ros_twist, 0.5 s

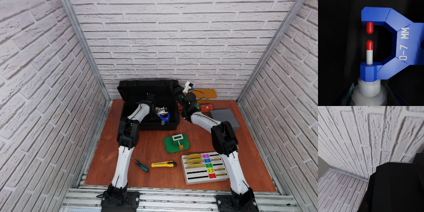R 610 28 311, 81 50 30, 33 3 -94, 7. L 548 137 41, 36 -25 -90, -93 -19 -32, 46. Camera -91 82 894, 65 3 -76, 3 -100 -2

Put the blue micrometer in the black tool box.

right_twist: {linear: {x: 0.000, y: 0.000, z: 0.000}, angular: {x: 0.00, y: 0.00, z: 0.00}}
right_gripper: {position: 0.006}
left_twist: {linear: {x: 0.000, y: 0.001, z: -0.014}, angular: {x: 0.00, y: 0.00, z: -0.01}}
left_gripper: {position: 0.061}
